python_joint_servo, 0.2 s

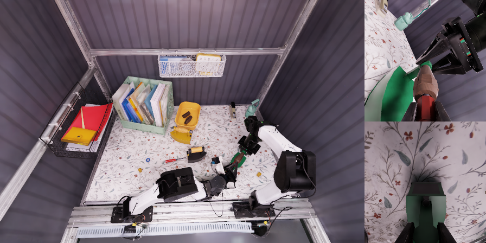R joints -2 90 67 -66 0 44, 275 -313 102, 0 0 -100, -72 -70 0, 24. L joints -78 137 67 71 -32 -54, 200 -237 99, 70 -72 0, -40 -39 83, 19. Camera -118 57 883, 63 -2 -78, -4 -100 0
right.servo_j([-0.027, 1.579, 1.173, -1.152, 0.006, 0.768])
right.gripper.move(0.024)
left.servo_j([-1.367, 2.392, 1.171, 1.232, -0.567, -0.946])
left.gripper.move(0.019)

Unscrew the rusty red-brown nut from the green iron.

right.gripper.move(0.015)
left.servo_j([-1.363, 2.381, 1.150, 1.243, -0.537, -1.561])
left.gripper.move(0.006)
